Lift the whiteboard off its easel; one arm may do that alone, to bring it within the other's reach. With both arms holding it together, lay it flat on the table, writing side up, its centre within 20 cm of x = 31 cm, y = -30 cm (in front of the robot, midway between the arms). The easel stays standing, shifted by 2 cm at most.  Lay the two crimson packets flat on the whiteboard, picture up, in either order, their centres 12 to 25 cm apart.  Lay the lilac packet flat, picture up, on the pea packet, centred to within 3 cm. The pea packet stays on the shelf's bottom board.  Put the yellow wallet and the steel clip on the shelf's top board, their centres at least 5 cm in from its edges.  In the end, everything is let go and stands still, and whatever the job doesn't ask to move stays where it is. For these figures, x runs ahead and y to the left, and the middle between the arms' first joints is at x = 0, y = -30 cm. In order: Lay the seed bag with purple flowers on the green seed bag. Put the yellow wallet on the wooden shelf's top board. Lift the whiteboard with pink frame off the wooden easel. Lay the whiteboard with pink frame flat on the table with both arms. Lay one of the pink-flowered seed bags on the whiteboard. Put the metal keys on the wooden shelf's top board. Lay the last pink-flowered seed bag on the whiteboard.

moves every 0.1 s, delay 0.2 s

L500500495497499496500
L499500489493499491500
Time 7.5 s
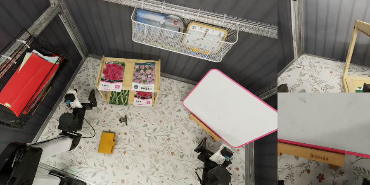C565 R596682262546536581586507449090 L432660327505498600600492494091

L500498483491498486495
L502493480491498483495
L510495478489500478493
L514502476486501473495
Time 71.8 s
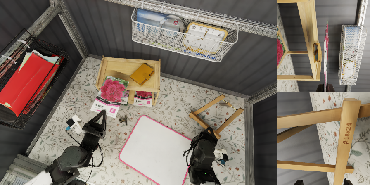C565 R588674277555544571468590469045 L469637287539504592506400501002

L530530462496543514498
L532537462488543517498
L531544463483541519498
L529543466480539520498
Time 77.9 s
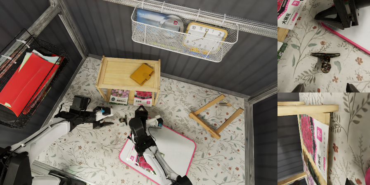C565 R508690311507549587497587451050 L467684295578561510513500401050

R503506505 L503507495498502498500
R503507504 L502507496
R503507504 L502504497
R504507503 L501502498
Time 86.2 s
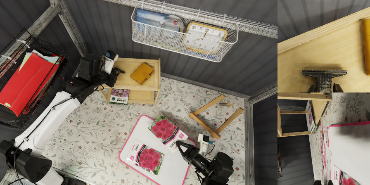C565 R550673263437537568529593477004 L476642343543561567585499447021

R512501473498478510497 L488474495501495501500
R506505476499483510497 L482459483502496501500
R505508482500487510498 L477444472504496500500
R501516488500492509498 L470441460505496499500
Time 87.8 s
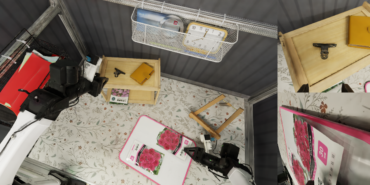C565 R565696254432562539556578472021 L464625325540561568586500449039

R517440478496499504508 L499497501
R513434481497499504523 L500497501
R509437480497499505520 L501497501
R506452481496500505521 L501497501
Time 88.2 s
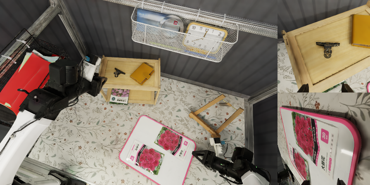C565 R575684251434564540557577471039 L463625325539561568587500450039

R504462484496500505512 L501497501
R498474487496500505506 L501497500
R494481490497500505500
R492487491497500505500
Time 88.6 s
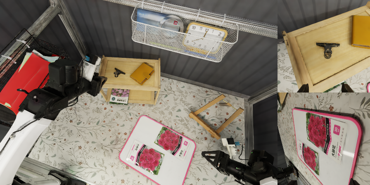C565 R580673249435564540558576471060 L463625325539561569587500450039

R492489492498500505500
R493489493498500504500
R494489494498501504500
R495490495498501504500
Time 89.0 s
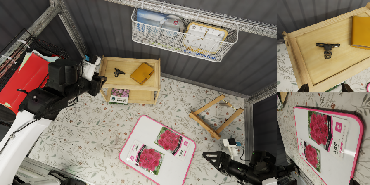C565 R579673248434564538557577470060 L463625325539561569587500450039

R497491497499501503500
R498494499
R498496500
R499498501
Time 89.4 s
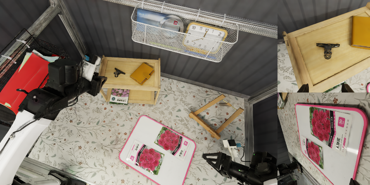C565 R578671246432564537555577468060 L463625325539561569587500450039

R499499501
hold
hold
hold
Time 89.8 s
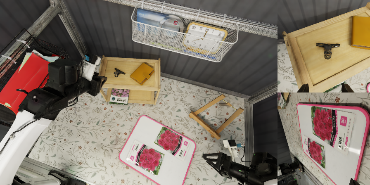C565 R578670246432563538554578468060 L463625325539561569587500450039

hold
hold
hold
hold
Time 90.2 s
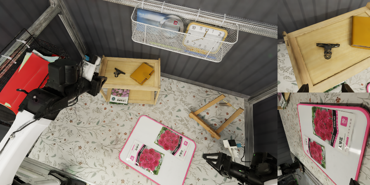C565 R578670246432562538554578469060 L463625325539561569587500450039

hold
hold
hold
hold
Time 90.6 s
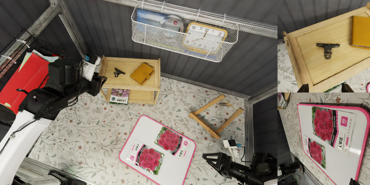C565 R578670247432562538554578469060 L463625325539561569587500450039

hold
hold
hold
hold
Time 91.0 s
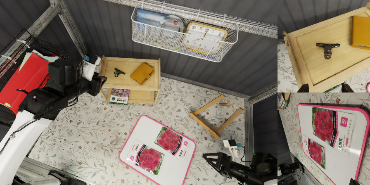C565 R578670247432562538554578469060 L463625325539561569587500450039

done
